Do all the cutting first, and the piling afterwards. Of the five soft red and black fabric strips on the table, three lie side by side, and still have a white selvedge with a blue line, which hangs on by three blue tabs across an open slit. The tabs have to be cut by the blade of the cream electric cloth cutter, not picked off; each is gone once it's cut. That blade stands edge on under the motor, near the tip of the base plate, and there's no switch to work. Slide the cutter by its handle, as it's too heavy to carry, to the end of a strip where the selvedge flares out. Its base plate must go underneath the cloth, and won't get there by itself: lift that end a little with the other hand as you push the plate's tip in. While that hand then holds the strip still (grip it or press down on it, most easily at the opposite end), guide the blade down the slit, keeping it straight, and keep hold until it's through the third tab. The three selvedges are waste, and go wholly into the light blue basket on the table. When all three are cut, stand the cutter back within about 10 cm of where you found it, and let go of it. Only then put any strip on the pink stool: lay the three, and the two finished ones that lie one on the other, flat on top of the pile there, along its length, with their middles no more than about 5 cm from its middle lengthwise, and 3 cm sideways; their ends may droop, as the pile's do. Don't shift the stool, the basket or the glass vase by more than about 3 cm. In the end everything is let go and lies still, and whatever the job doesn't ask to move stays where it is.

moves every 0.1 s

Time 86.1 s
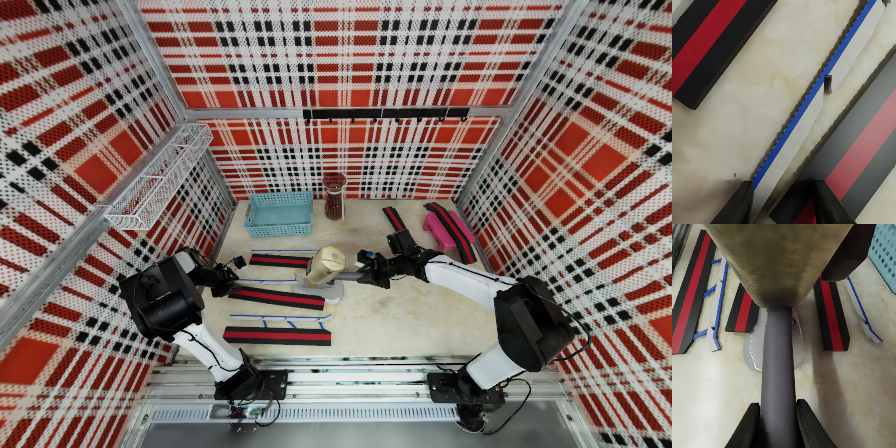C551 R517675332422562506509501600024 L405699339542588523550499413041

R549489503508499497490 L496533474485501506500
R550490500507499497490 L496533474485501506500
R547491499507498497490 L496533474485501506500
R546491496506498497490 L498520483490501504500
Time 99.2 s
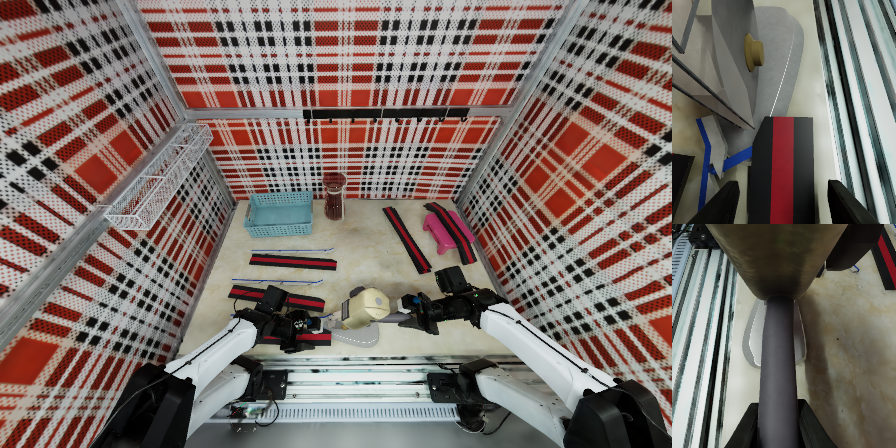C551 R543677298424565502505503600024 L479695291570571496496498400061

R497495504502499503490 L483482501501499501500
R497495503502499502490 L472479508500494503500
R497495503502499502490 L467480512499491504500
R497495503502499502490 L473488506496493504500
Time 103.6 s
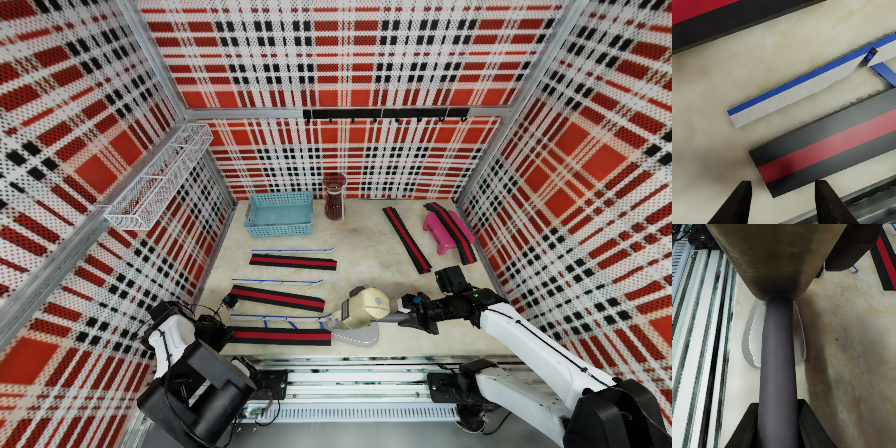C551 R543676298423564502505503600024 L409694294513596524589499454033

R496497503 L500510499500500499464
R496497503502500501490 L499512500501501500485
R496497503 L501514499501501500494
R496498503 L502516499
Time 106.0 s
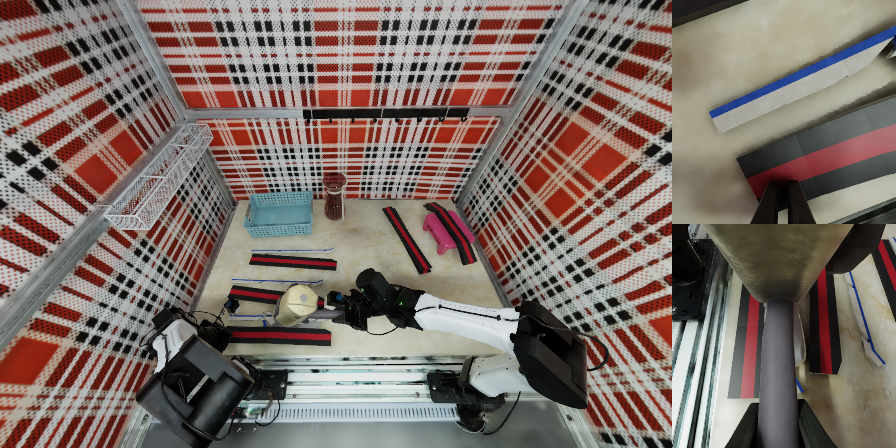C551 R493676301424565503505501600024 L409699293513596525590500456005

R456478509510503507490 L508511495
R459478508509503507490 L508511495
R460478507509503507490 L508511495
R461478507509502507490 L508511495
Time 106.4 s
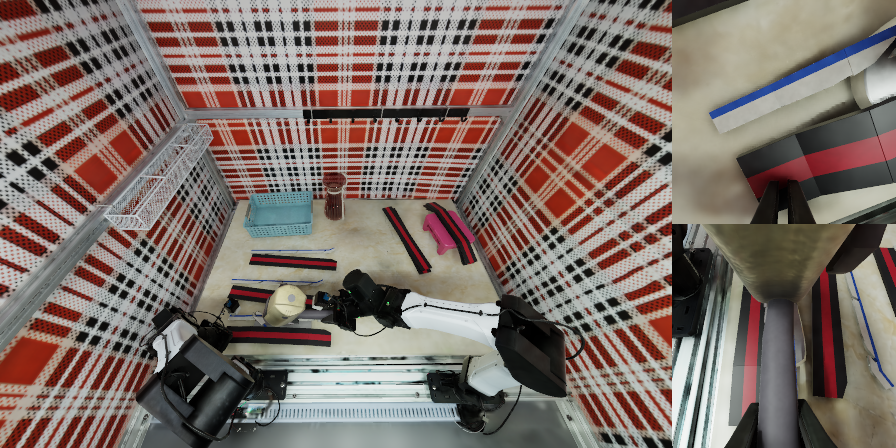C551 R486676301424565503505501600024 L409699293513596525590500456005

R500500500500500500490 L500500500500500500500
R500500500
R504500499
R502500497
R502500497
R501500499
R500500500
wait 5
R501491511505504502490 L500501502500501500500
R502482522510508504490 L499501505499502500500
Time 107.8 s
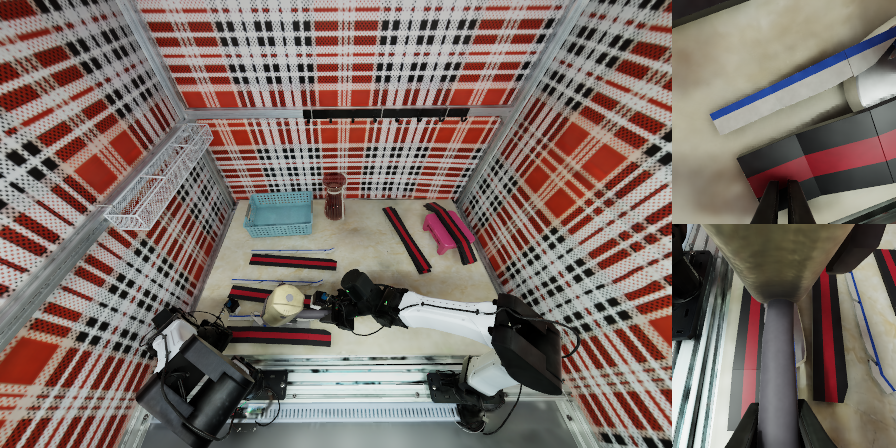C551 R485676301424564502504502600024 L409699293513596525590499456005

R488476519511507507490 L501506502
R474470516512505510490 L503510499
R464464515513504513490 L505513496
R462462517513505513490 L506514495
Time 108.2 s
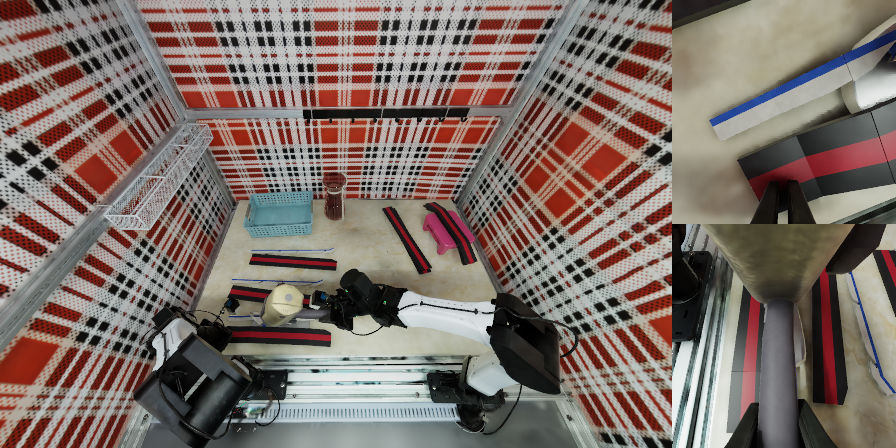C551 R484676302424564502504501600024 L409699293513596524589500455005

R464463517513505513490 L506514495
R471463516513505513490 L506514496
R475463515513504513490 L506514496
R476463515513504513490 L507514496
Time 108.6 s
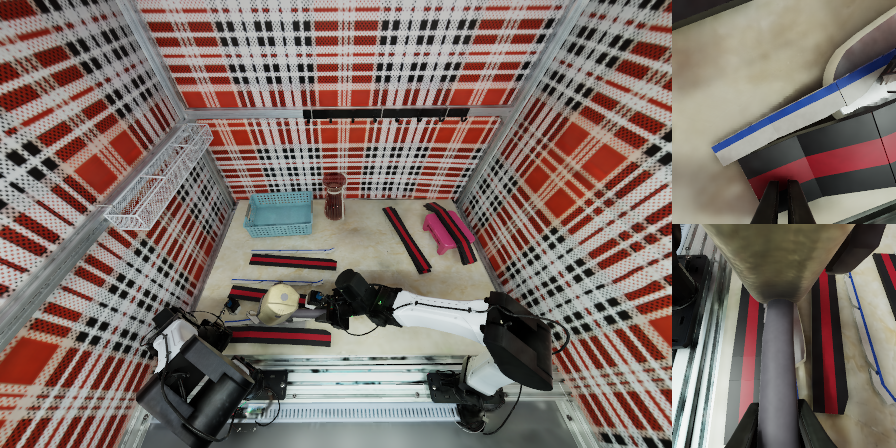C551 R482676302424564503505501600024 L409699293512596525589500455005

R481469512510503511490 L506514496
R485474510508503509490 L506514496
R488479508507502507490 L506514496
R489479508507502507490 L506514496
R491482506506502506490 L506514496
R493485505505502505490 L506514496
R495487504504501504490 L506514496
R497489503503501503490 L506514496
R498491502502501503490 L506514496
R500493501501500502490 L506513496
R501494500 L506514496
R500494499 L506514496
R500494498 L506514496
R500494498 L506514496
R500495498 L506513496
R500494498 L506514496
R500494498 L506514496
R500495498 L506514496
R500495498 L506513496
R500495499 L506513496
R501495500 L506514496
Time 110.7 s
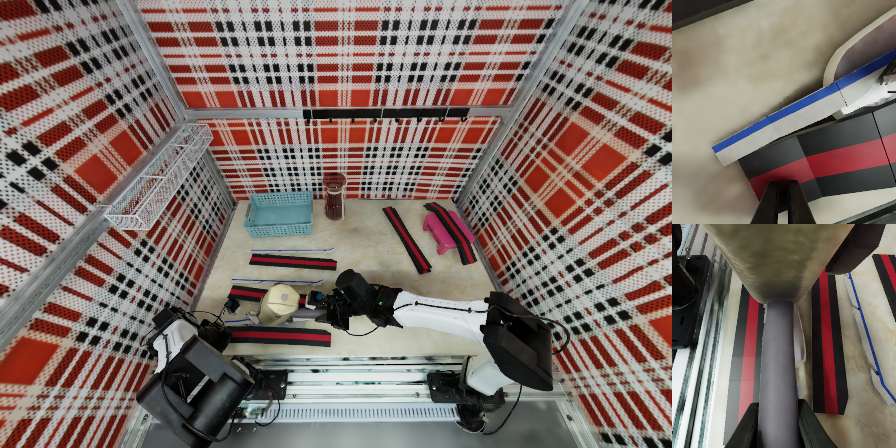C551 R482676302423564503505501600024 L409699293512596525589501455005

R501495500 L506514496
R500495499 L506514496
R500495499 L506513496
R500495500 L506513496
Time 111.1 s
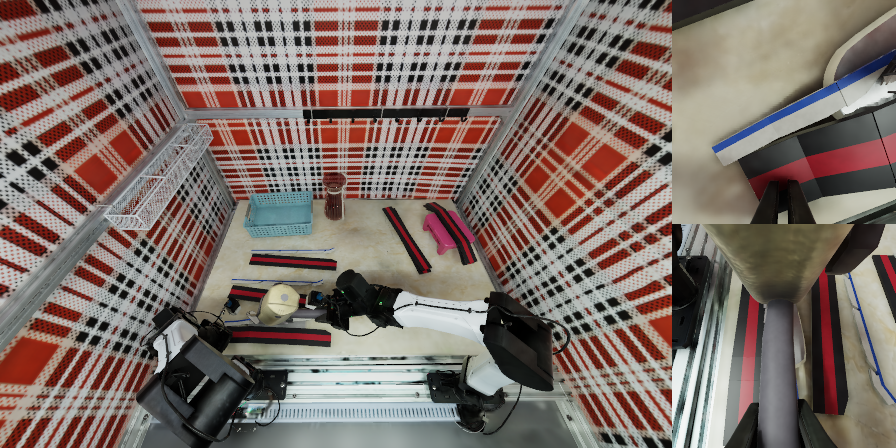C551 R482677302423564503505501600024 L409699293512596525589501455005

R501495500 L503500499499502499524
R500495500 L500488502499503499524
R500495499 L503487507501510497514
R500495500 L508487511503516495500
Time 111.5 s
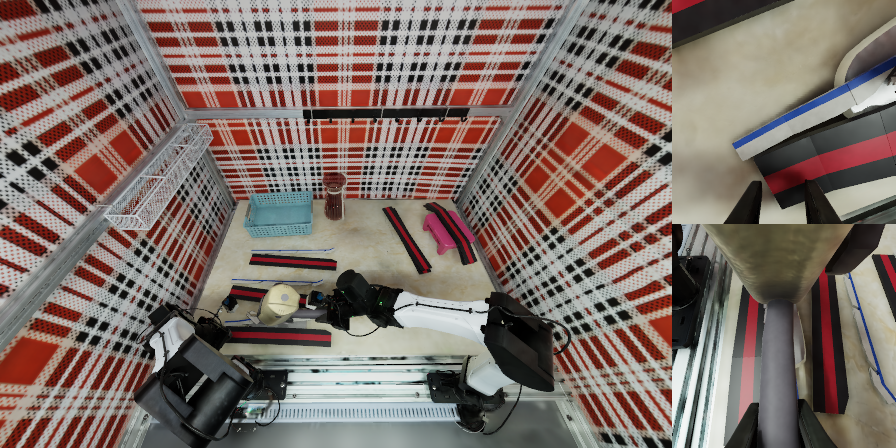C551 R482676302423564503505501600024 L407696295511596526588503452029

R500495500 L512492515506522493500
R499496501 L516495518508524492500
R499496500 L516494520509525492500
R499496500 L515493521510526492500
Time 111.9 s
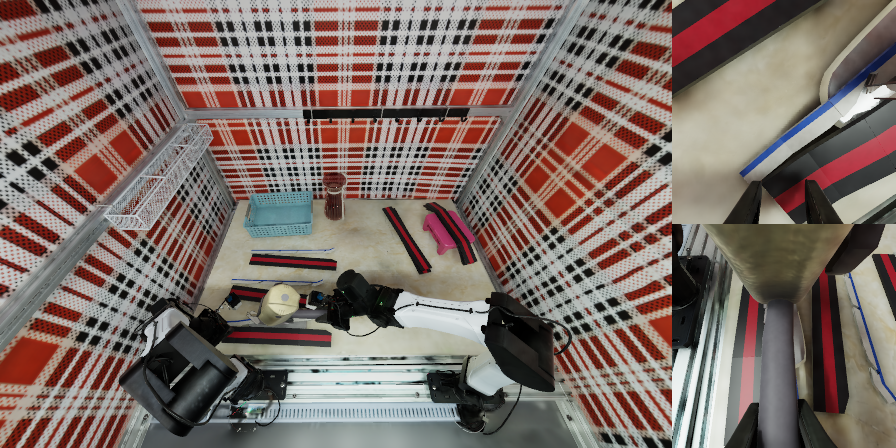C551 R482676302423564503505501600024 L408696300522594526576501435030

R499496500 L513495516508519494500
R499496501 L512498509506512495500
R498496501 L511502504504506496500
R498496501 L510505502503504496500
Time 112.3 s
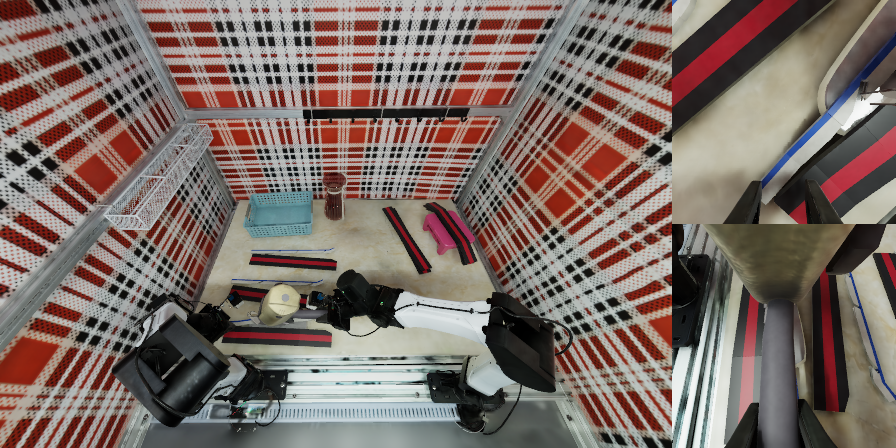C551 R482676302423564503505501600024 L409696303526592528568503427030

R498496501 L509509502502503496500
R498496502 L510511501502502496500
R498496501 L510511500501502496500
R498496501 L510509501502502497500
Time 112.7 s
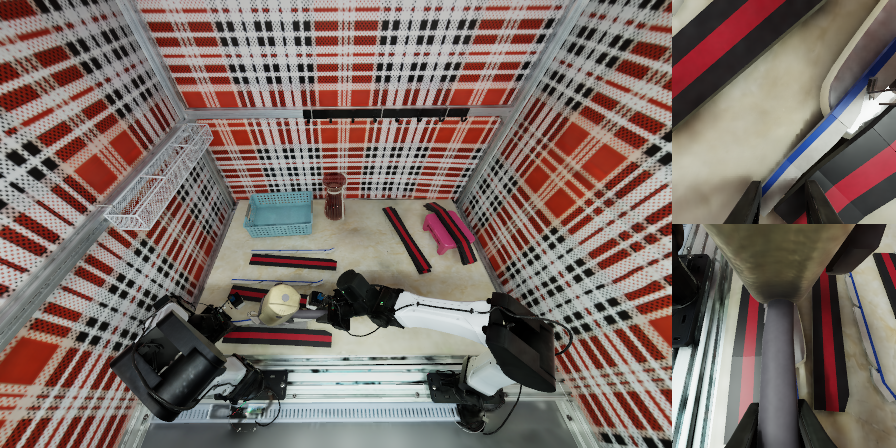C551 R482676302423564503505501600024 L409698303527592528567502426030

R498496501 L508509496498501498500
R498496502 L507509491496501498500
R498496501 L506510488494500499500
R498496501 L506510488494501499500
R498497501 L506512486492501499500
R498496501 L506513484491501500500
R498497501 L506514481489500500500
R498497501 L505515479488500500500
R498497501 L505517476486500501500
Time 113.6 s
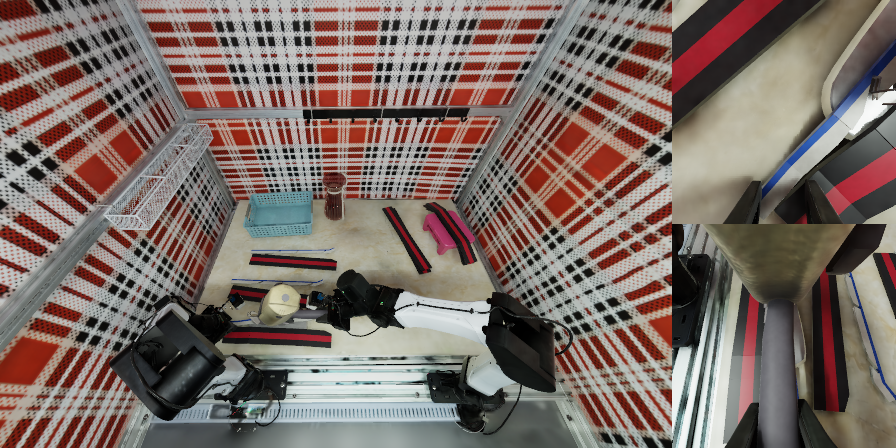C551 R482676302423564503505501600024 L409699303527592528567502426030

R498497501 L505517476487500501500
R498497501 L505517477487501501500
R498497502 L505516477487501501500
R498497501 L505517477487501501500
R498497501 L505516477487501501500
R498497501 L505516477487501501500
R498497501 L505517477487501501500
R498497501 L505516477487501501500
R498497501 L503517478487501501500
R499497502 L501519480486501501500
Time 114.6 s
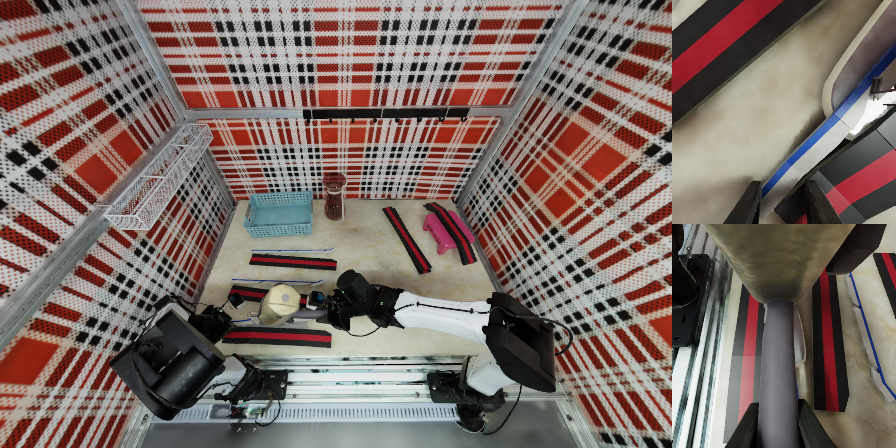C551 R482676302423564503505501600024 L409699303528592527568501427030

R499497502 L499519481486501501500
R498497501 L500519480486501501500
R498497500 L500519479487501502500
R498497501 L500519479488501503500
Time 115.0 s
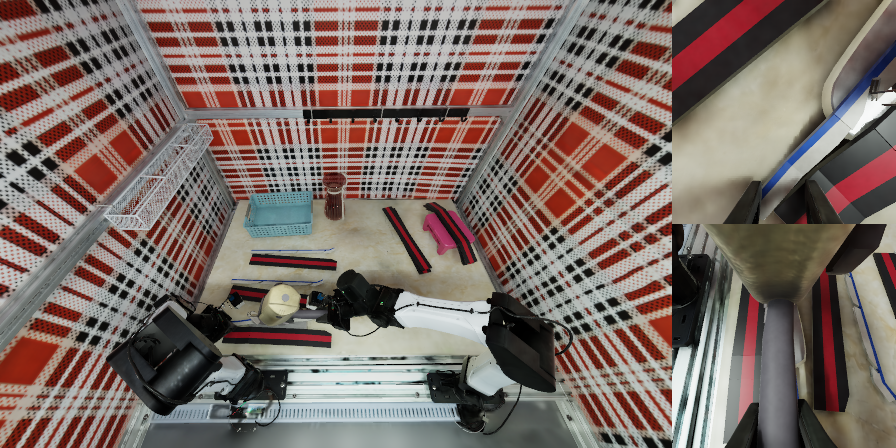C551 R482676302423564503505501600024 L409699303530592526568499427030

R499497501 L500519479488501503500
R498497501 L500519479488501503500
R498498501 L501519479488501503500
R498497501 L501519480488502503500
R499498501 L501519480488501503500
R498498501 L500519480488501503500
R499498501 L499520480488501503500
R499498501 L499520480488501503500
R499498501 L499519480488501503500
R498498500 L499520480489501503500
R498498500 L499520480489501504500
R499498501 L499520481489501504500
R499498501 L499520480488501504500
R499498501 L499519481489501504500
R499498500 L499520480489501504500
R499498501 L499520480489501504500
R499498501 L499520480489501504500
R499498501 L499520480489501504500
R499498501 L499520480489501504500
R499498500 L499520480489501504500
R499498500 L499520480489501504500
R499498500 L499520480489501504500
R499498501 L499520480489501504500
R499498501 L499520480489501504500
R499498501 L499520480489501504500
R512506500500501497490 L499520480489501504500
R525514500499502493490 L499520480489501504500
R537522500498503490490 L500520480489501504500
R536523500498503490490 L499520480489501504500
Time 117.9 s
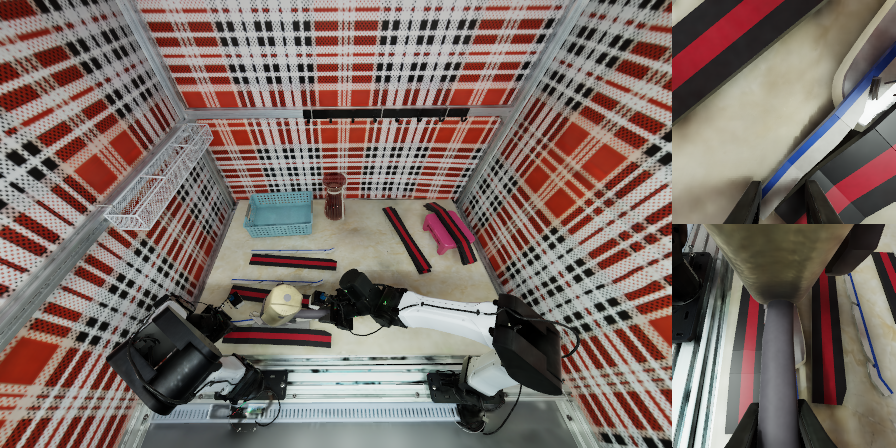C551 R485675301424565503504501600024 L409699303530592526568498427030

R543531498496504487490 L499520480489501504500
R549538497495505484490 L499520480489501504500
R557545495494505481490 L499520480489501504500
R552545495494505481490 L499520480489501504500
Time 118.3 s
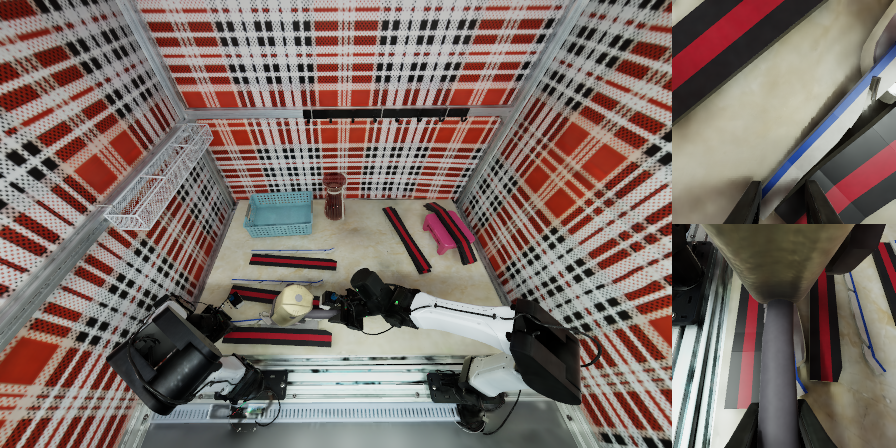C551 R493676301425566503505501600024 L409699303530592526568499427030

R557545492493504481490 L499520480489501504500
R562546488492504482490 L499520480489501503500
R557545488491504482490 L499520480489501503500
R552545486490503482490 L499520480489501503500
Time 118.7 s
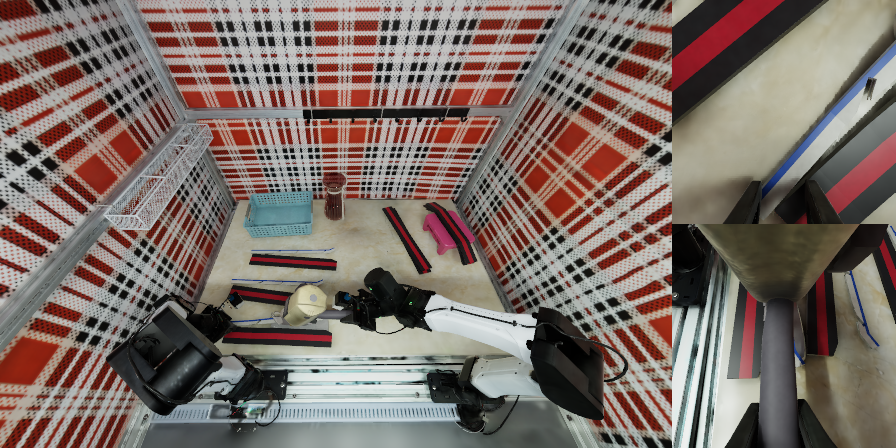C551 R501676301426567503505501600024 L409699303530592526568499427030

R500500500500500500490 L500500500500500500500
R500500500
R498501500 L500500499
R498502502
R498501501
R499500500 L498500499
R500500500 L498500499
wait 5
R506509488495497499490 L499505495497500502500
R512517477490495498490 L499509491495500502500
R515521472488493497490 L499510489494500502500
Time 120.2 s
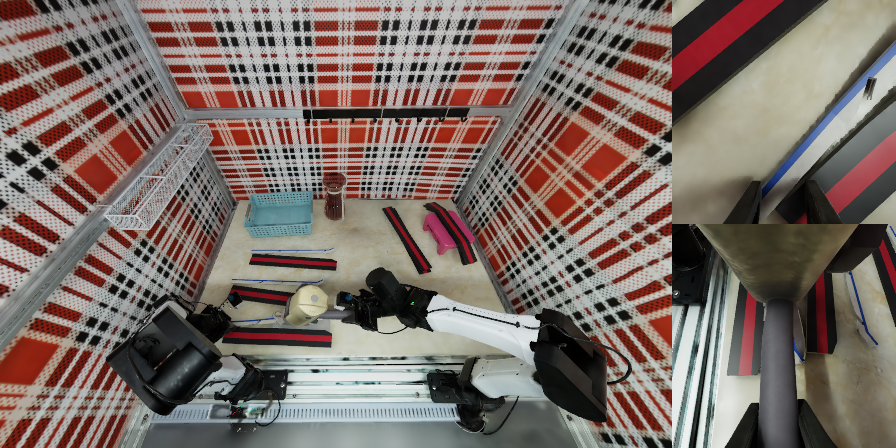C551 R502676301426567503505501600024 L409699303529592526568499427030

R529524473488494496490 L500513486492500502500
R542527475488495494490 L500516482490501503500
R553530476489497491490 L500519479488501503500
R544531477489497490490 L500519479488501503500
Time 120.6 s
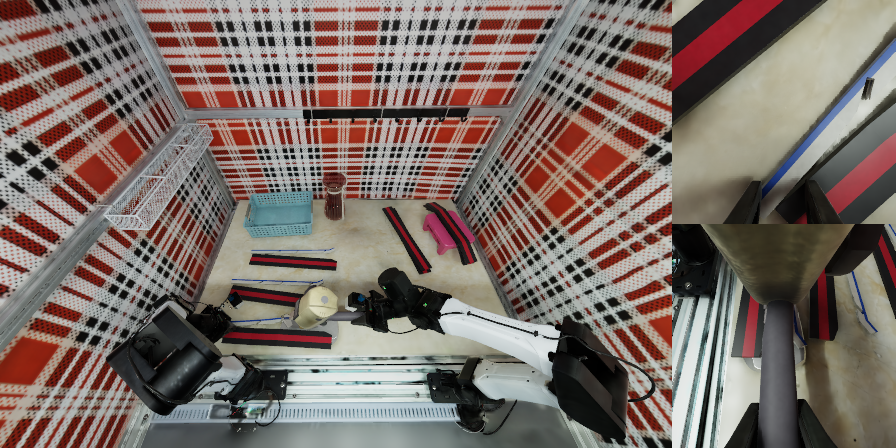C551 R510675299424565502504502600024 L409699303529592526568499427030

R546535476488497488490 L500519479488501503500
R550539476487498487490 L500519479488501503500
R559543473486498485490 L500519479488501503500
R553543473485499484490 L500519479488501503500
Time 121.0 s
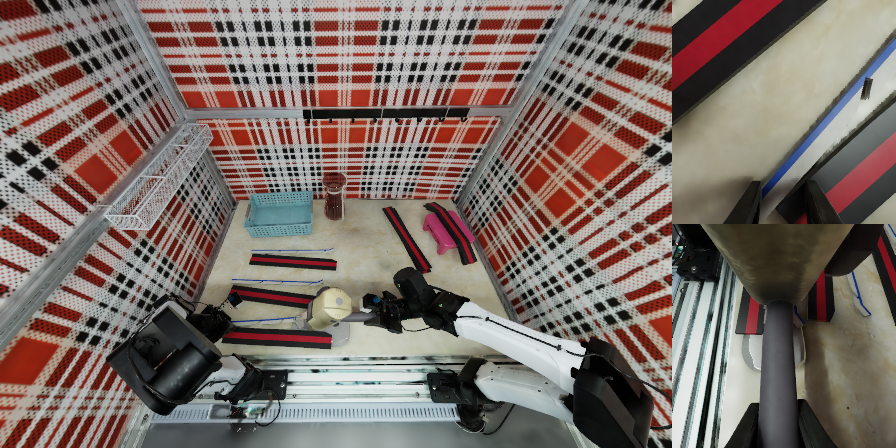C551 R519675299424565502504501600024 L409699303529592526568499427030

R554540468483498486490 L500519479488501503500
R556537464480497488490 L500519479488501503500
R553536462480497489490 L500519479488501503500
R553528462480496493490 L500519479488501503500
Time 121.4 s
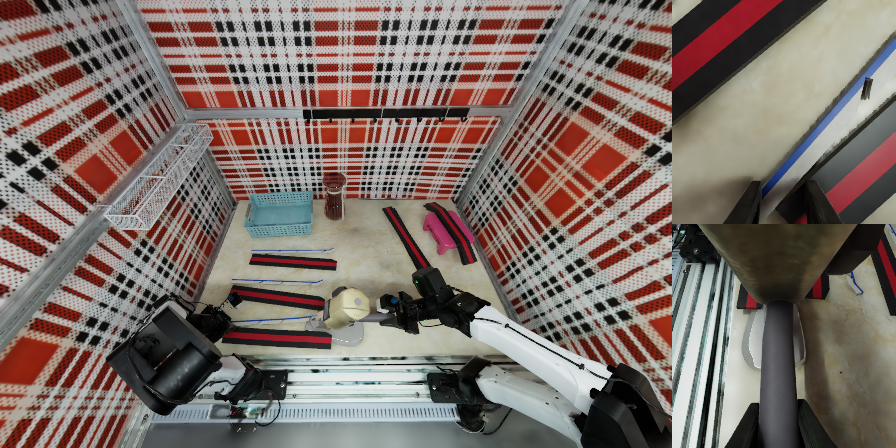C551 R531675299425566503505501600024 L409699303529592526568499427030

R550519463480495497490 L500519479488501503500
R539519463480494497490 L500519479488501503500
R537515462479494499490 L500508489494500502500
R537510462478493503490 L500497500500500500500
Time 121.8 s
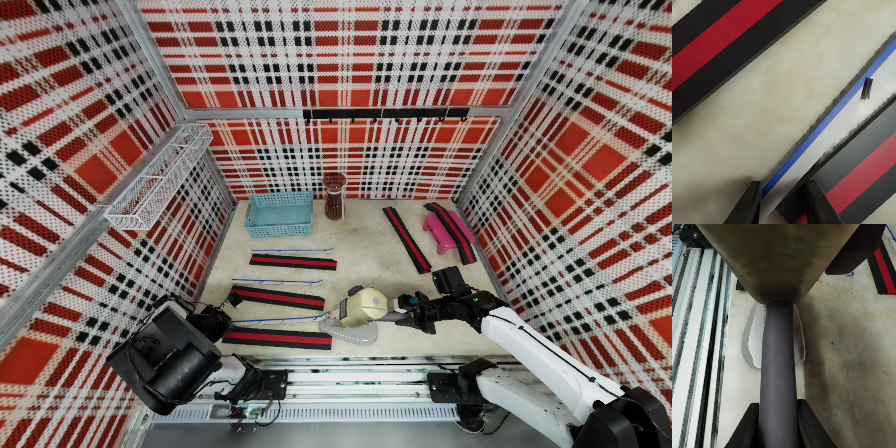C551 R543675299425566505506499600024 L409699303529592526568499427030

R540507460477493504490 L504483500500502500500
R537503460476493505490 L507469500499504500500
R525501457477492506490 L511464501500505499500
R525502456473496506490 L528475500500512496500
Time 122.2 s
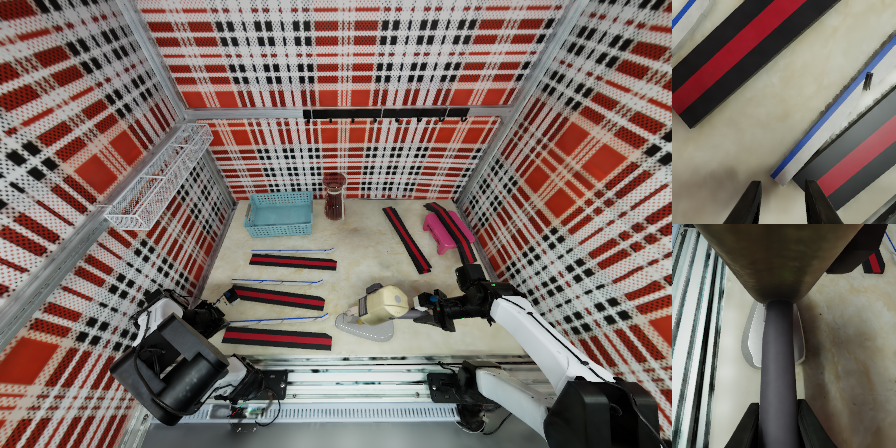C551 R556675301426567507507497600024 L406692304523594526566505425030

R527504457470500506490 L545490497498519492500
R518507459469505506490 L554500496497524491500
R505508461470507506490 L555504495497525491500
R494509463472508505490 L542503494498517492500
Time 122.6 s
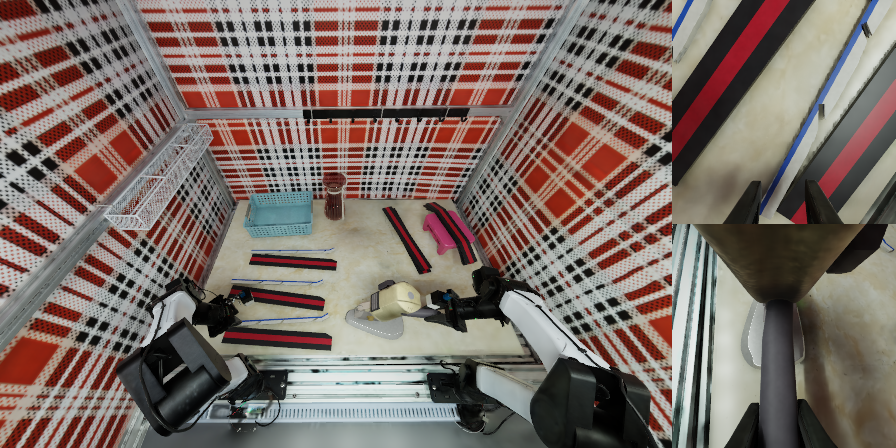C551 R564675302427568511513498599024 L418691305530594518547502412030

R491511465472511505490 L527501493499509493500
R490515468471514505490 L529501494499510494500
R489519472471517505490 L540503495499516493500
R489523477471519505490 L537503495499515493500
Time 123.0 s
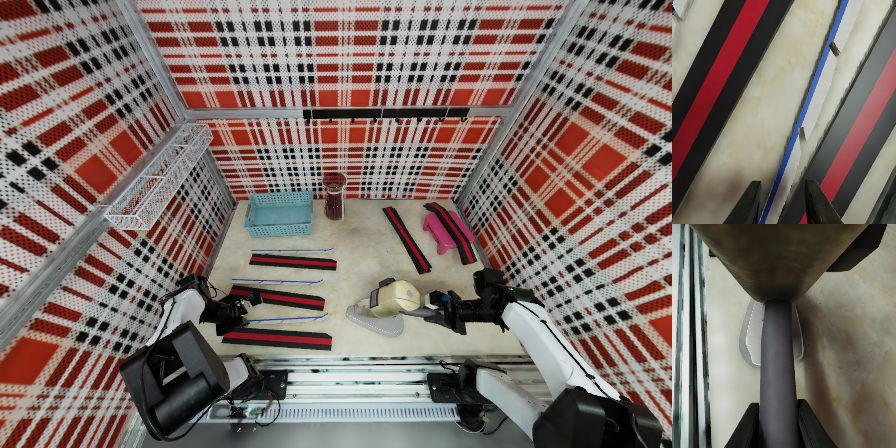C551 R564675302431570519523497597025 L424692305533594513534501406030

R491525479472520505490 L526501495499509494500
R493527482473520504490 L527501497500510494500
R495529486474520503490 L538503497500516493500
R496531488474521502490 L535503497500514493500
